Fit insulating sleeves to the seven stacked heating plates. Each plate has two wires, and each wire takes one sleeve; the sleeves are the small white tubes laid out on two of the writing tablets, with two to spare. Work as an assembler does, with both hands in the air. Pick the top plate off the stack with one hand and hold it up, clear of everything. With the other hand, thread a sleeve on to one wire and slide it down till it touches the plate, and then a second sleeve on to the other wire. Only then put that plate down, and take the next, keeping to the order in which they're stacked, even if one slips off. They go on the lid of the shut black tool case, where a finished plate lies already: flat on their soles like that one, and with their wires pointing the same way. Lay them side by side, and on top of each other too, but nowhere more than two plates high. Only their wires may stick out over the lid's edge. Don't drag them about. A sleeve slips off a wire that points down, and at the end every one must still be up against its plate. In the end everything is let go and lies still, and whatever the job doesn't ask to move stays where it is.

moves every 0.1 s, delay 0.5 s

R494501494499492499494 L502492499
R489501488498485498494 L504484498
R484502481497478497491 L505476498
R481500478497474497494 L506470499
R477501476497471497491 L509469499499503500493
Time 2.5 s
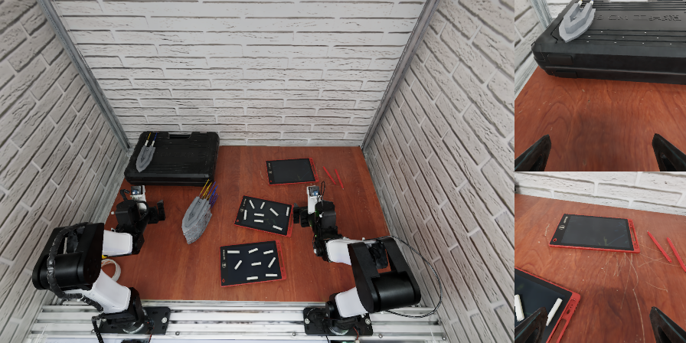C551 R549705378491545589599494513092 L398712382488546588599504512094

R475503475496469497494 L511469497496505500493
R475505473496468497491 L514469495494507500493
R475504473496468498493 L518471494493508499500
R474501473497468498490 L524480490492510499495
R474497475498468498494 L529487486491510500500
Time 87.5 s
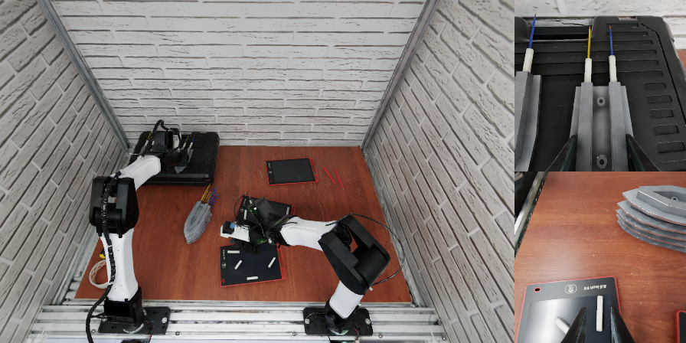C551 R479712338425566498498502600020 L422704434508571570600495493042

R502513500 L484504513506493505490
R502513500 L485504513506493505490
R502514500 L485505513506493506490
R503515499 L484505512506492506490
R503511499 L484505512505492506490
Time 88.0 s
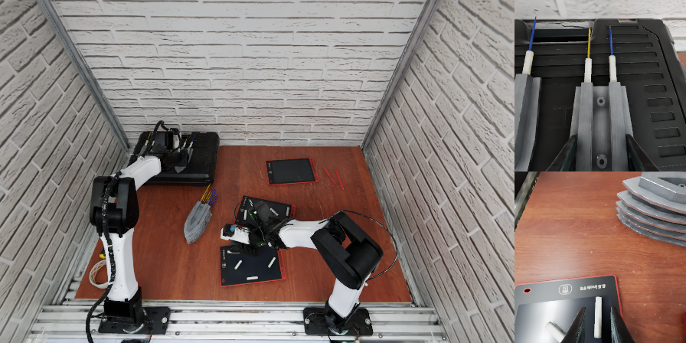C551 R479716338424565498499502600020 L422704435508570571600495493042

R503508499 L484504512505492506490
R504506499 L484504511505493506490
R504506498 L485504510504493505490
R504506498 L488503507503495504490
R504506498 L490502504501496503490
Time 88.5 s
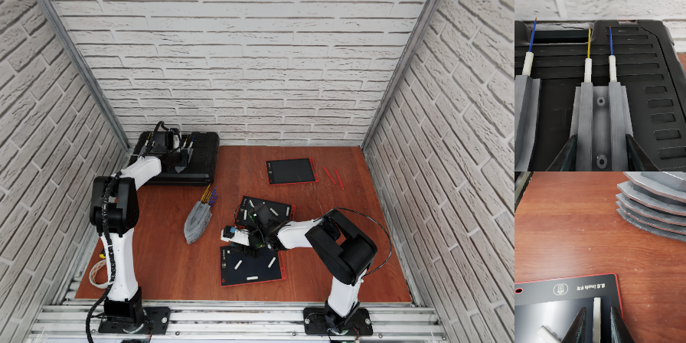C551 R479719338424565499499502600020 L422705435508569572600495493042

R503505498 L493501501500497502490
R502504499 L495501500
R501502500 L497501499
L498500499
L498500499
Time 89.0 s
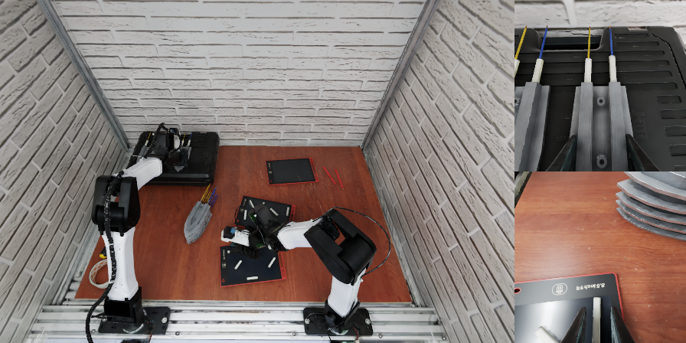C551 R479720338424565499500501600020 L420705438502566575600500497042

L498500499
hold
hold
hold
hold
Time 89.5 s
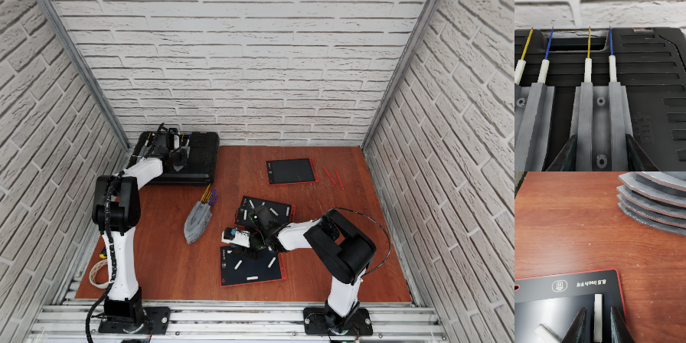C551 R480721338425566500500501600020 L419706438501566575600500499042

L499500499499500500514
L499499499
L500499499500500500516
L502499500
L505499500
L505499500
L505499500
L505499500
L504492500
L503485500
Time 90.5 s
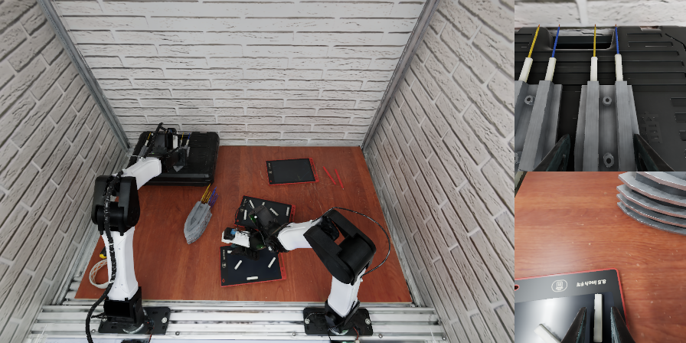C551 R480721338425566500500501600020 L417706438499567575600501500057

L502468498
L503451497
L507447485502503500500
L512445473504504499500
L516450461504506499500
L516465470503506499500
L517478470502506499500
L518488467502507500500
L519492458502507500500
